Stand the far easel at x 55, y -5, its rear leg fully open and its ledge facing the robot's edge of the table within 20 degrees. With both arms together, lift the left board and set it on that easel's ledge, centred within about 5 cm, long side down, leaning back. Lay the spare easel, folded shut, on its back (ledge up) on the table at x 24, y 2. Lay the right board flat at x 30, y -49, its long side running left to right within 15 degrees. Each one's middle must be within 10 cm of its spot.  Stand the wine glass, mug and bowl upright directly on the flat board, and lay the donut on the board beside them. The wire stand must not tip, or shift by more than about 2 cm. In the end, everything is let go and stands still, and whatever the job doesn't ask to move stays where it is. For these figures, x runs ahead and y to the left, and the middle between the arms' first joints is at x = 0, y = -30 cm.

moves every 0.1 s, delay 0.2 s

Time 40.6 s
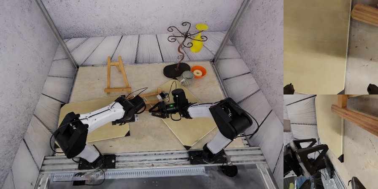C556 R508697350406534496534594499052 L468704340478594526596517521093

L491513489493503510500
L491511492494502509500
L490508494494502508500
L490507494495501507500
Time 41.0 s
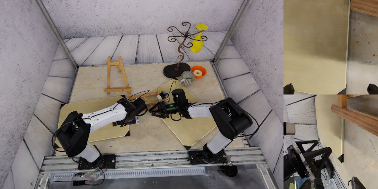C556 R508697350406534496534594499052 L468706338475594525596520518093

L491507494495501507500
L491507494495501507500
L492506495496501506500
L494503496497501504500
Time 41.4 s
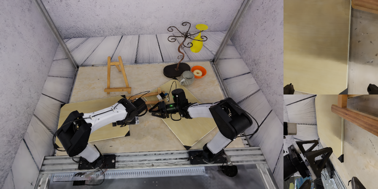C556 R508697350406534496534594499052 L467707337473594523596523517093

L497501498
L498501499
hold
hold
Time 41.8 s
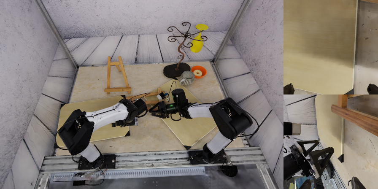C556 R508697350406534496534594499052 L466708337470593521595527515093

hold
L501510500
L501519500
L502525501
L505524503
L507518506503500496500
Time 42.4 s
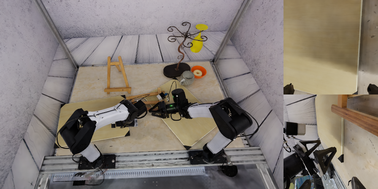C556 R508697350406534496534594499052 L464712335468593519594530515093

L506513506503500496500
L504509506503500496500
L501508505503500497500
L498506504502500497500
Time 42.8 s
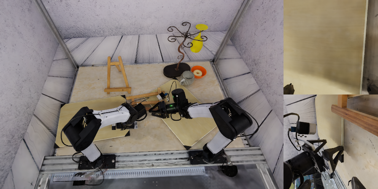C556 R508697350406534496534594499052 L464718335468593519594530514093

L495504503502499497500
L493501503502499497500
L490501502
L487500498
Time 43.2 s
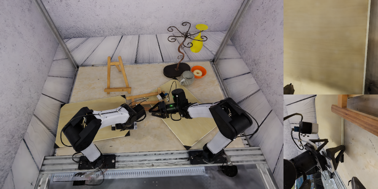C556 R508697350406534496534594499052 L463719335469593520595528514093

L484499495501501499500
L481499489
L480498485499502502500
L482498484499502502500
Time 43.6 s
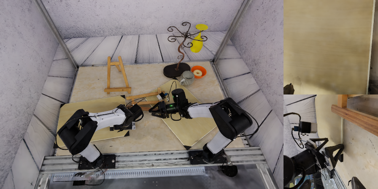C556 R508697350406534496534594499052 L460720334472593522596525514093

L482498484499503502500
L483497482499504502500
L483498480498504502500
L485498485498503503500
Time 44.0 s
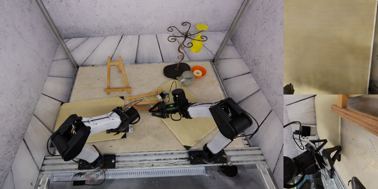C556 R508697350406534496534594499052 L457719331473593523596524513093

L485498485498503503500
L485498485498503504500
L485498484498503504500
L486498488498502504500
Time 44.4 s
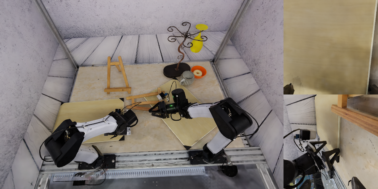C556 R508697350406534496534594499052 L455719328475594525597523509094

L485498489498502504500
L485498489498503504500
L484498488498503504500
L483498488498503504500
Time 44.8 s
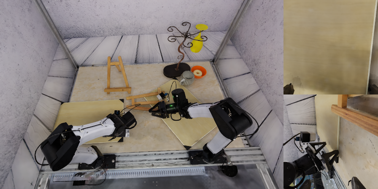C556 R508697350406534496534594499052 L454719325476594526597523507094

L485499489498503505500
L486499491497502505500
L486499491497501506500
L486499491497501506500
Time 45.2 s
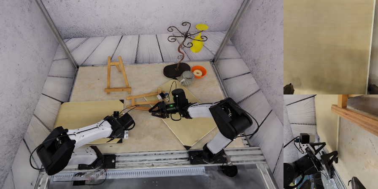C556 R508697350406534496534594499052 L453719324478594527597522505094

L486499491497501506500
L486499491497501506500
L486499492497500506500
L487500492497500506500
L487500492497500506500
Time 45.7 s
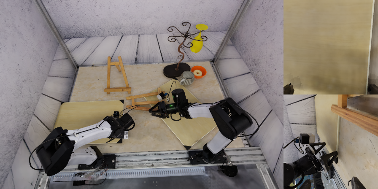C556 R508697350406534496534594499052 L453719324478594527598522503094

L487500493497500506500
L487500493497500505500
L487500493497499506500
L488500493497499506500
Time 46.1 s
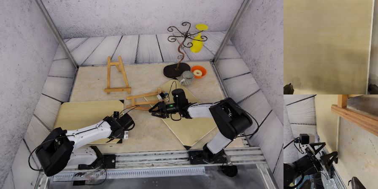C556 R508697350406534496534594499052 L453718324479594528598521503094

L487500493497499506500
L487500493497499506500
L487500493497499506500
L487500493497499506500
L487500493497499506500
R485500501 L486496493497499505500
R470500503 L485492493497499505500
R471500505 L485492493497499505500
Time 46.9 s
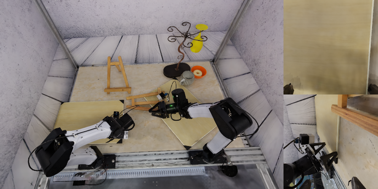C556 R508697350406534495534594499052 L453718324479594528598521503094

R467500511 L485488494496499505500
R465500515501504500500 L484484494496499504500
R461500516501504500500 L484481494496499504500
R456501514501504500500 L483479494497499504500
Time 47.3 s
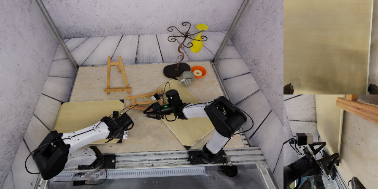C556 R498697348406534492534594500052 L453716324482594528598518502095

R457501515500504500500 L483479494496499505500
R459501516500505500500 L483480494496499505500
R472501514500505500500 L483485493496499506500
R478502513500505500500 L483486493497499506500
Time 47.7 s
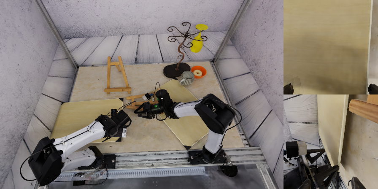C556 R485697348406534491534594500052 L452710324485595528599515502095

R480503512500504500500 L482487493497499506500
R478503512500504500500 L482486494497498506500
R479503510500503500500 L482487494496498506500
R482503509500503500500 L482489494496498507500
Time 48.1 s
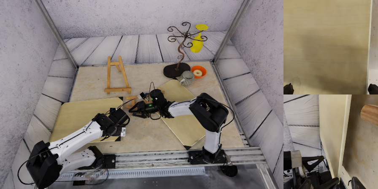C556 R478697350406534493534594500052 L452707324487595528599513502095

R486503510501503500500 L483491494497499507500
R488504509500503500500 L482490494497499507500
R489505508 L482489494497499507500
R488505508 L481487494497499507500
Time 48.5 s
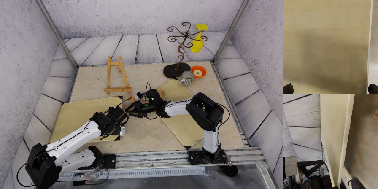C556 R474697350406533493533594500052 L452704324488595528599512502095

R487504508 L481487494497499507500
R489504508 L482490494497498507500
R492504508 L482493494497498507500
R495505507 L483495493497498508500
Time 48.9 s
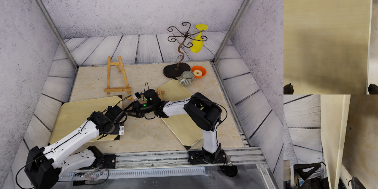C556 R471697350406533493533594500052 L451701324490595528599510502095

R496505507 L483496494497498508500
R496505507 L483496494497498508500
R496505507 L483496494497499508500
R496504505 L483496494497499508500
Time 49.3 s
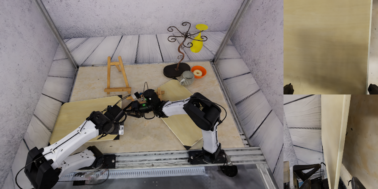C556 R470697351406533494533594499052 L451701324490596528599510502095

R498502503 L483496494497499508500
R498499502 L483496494497498508500
R499498501 L483496494498498508500
L483496494498498508500
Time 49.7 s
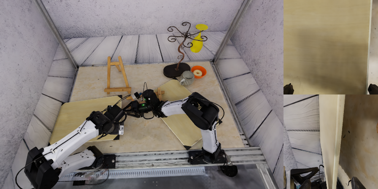C556 R469698352406534495534594498052 L451701324490596528600510501095

L483496494498498508500
L483496494498498508500
L483496494497498508500
R487509499 L483496494497498508500
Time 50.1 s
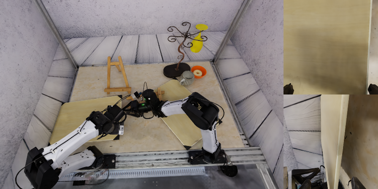C556 R469698352406533496533594499052 L451701324490596528600510501095

R475516498500501501500 L483496494497498508500
R476516498 L483496494497498508500
R478515497 L483496494497498508500
R479509502501502502500 L483496494497498508500
R479503505502502504500 L483496494498498508500
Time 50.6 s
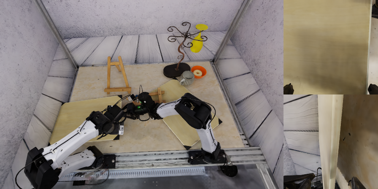C556 R463704350406534494534594498052 L451701324490596528600510501095

R482504503501502503500 L483496494498498508500
R490503502 L483496494497498508500
R495500503 L483496494497498508500
R498497504 L483497494497498508500
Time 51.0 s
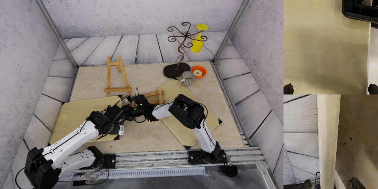C556 R457706350405532495532595499052 L451701324490596528600510501095

R499498503 L483497494497498508500
R499499502 L483497494497498508500
L483497494497498508500
R500500501500500500460 L483497494497498508500
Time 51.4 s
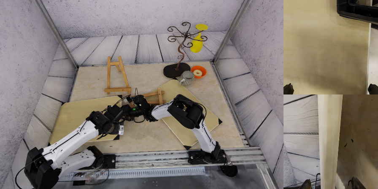C556 R456706350405531496531595498052 L451701324490596528600510501095

R500501500500500500460 L483497494497498508500
R500501500500500500465 L483496494497498508500
R500502500500500499486 L483496494498498508500
R502506500499500498490 L485497496498498507500
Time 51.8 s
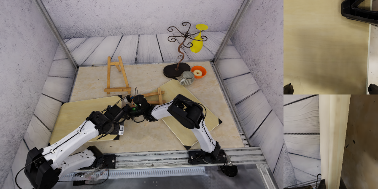C556 R455705351405530496530595499013 L451701323490596527599510501095

R503508500498500497491 L485498496498498508500
R503508500498500497491 L485499496498498508500
R503508499498500497491 L500497498498498508500
R503508499498500497491 L515495501498498508500
R502508499499500497491 L515493502499498507500
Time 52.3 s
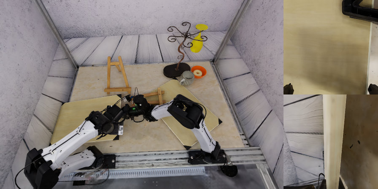C556 R455704351404528496528596500010 L450700323490596527599510502095

R504507499499500497491 L513481505501497501495
R505507499499500497491 L512466509504495495495
R512508497498500497491 L506458514507497490492
R519510495498500496491 L501459518509498487492
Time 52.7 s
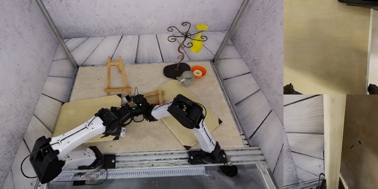C556 R455703351404528496528596500010 L451699321478595521597523499092

R524510493499500496491 L499472524512501479492
R529509494499500496491 L502480531515505473492
R538506491503500496491 L506485537518509468492
R546505489506500497491 L510488541519512467492
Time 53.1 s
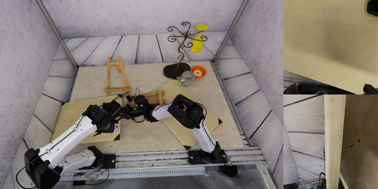C556 R457704350404526497526596500010 L441689321481595524598518506080

R551505487509499498491 L512486544522516466492
R551503487512499499491 L511482547526518466492
R549502487515498499491 L509480546530519467492
R548500486518497500490 L506476545533521469492
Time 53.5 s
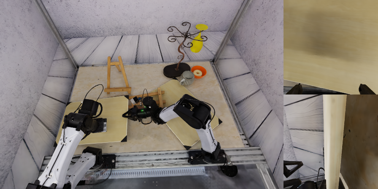C556 R468704348403526498526597500011 L435691322499596528599497511070

R547497487520497501490 L501474543536521471492
R546495487523496502490 L495473540537520474492
R544492487525496503490 L490475534537520476492
R543490487527496504490 L485475528538518478495
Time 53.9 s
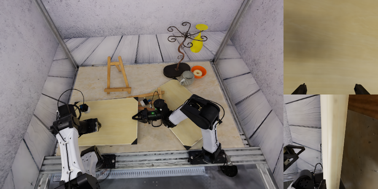C556 R483706345404526499526596503012 L431692324526589538595468508059

R543488487528495505490 L481476525539516480500
R543486488528495505490 L476477523540513483500
R542484488529495505490 L475480522539510489500
R541482488530495506490 L475485520536506494500
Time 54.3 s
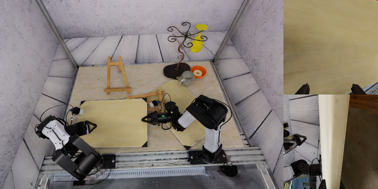C556 R498707342403524501524596511012 L427693324556569545579439495053

R540481488532495506490 L479492517531503498500
R540480488532494507490 L481498515527500501500
R537478489533494507490 L482503514523498503500
R531477490533494507490 L484506514520496503500
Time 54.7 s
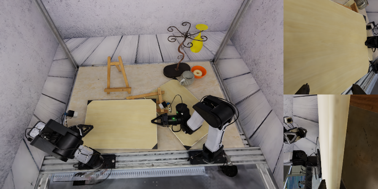C556 R512707340403522502522596518013 L425692323571549551566429476053

R525475491533494507490 L487508513517495503500
R514475494531494506490 L486506515514494504500
R511475496530495505490 L485505515513493504500
R510476497528495505490 L484506516512493504500
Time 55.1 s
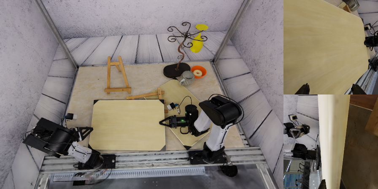C556 R523707338402519503519595524012 L425694322574541553562429467053

R511478497526496504490 L484507515511493503500
R511480496524496504490 L484507515510493504500
R509481497524496504490 L483507515510492505500
R509481497524497504490 L484508515510492505500
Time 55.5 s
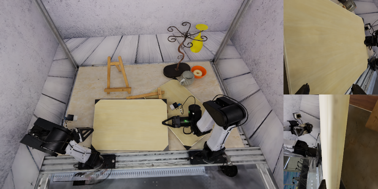C556 R526706337402517502517594530012 L426695322576537553560429464053

R508481497524497503490 L484509515510492505500
R508481497524497503490 L484509515509493505500
R504481499524497503490 L483508515509492506500
R502482500523497503490 L482508516509492507500
